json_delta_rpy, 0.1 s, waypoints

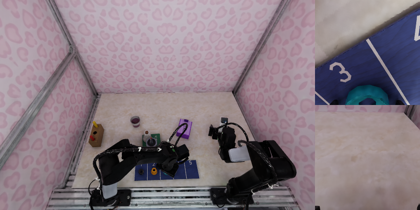R 367 -328 80, 90 -20 -38, -17 -98 10, 92. L 127 14 24, -1 0 -100, -50 -86 1, 57. Camera -115 61 884, 64 0 -77, -1 -100 -1

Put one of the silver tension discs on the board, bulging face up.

{"right": {"position": {"x": 0.1, "y": 0.0, "z": 0.2}}, "left": {"position": {"x": 3.8, "y": 3.4, "z": 44.2}, "rotation": {"roll": 0.1, "pitch": 0.0, "yaw": 0.5}, "grip": 0.63}}
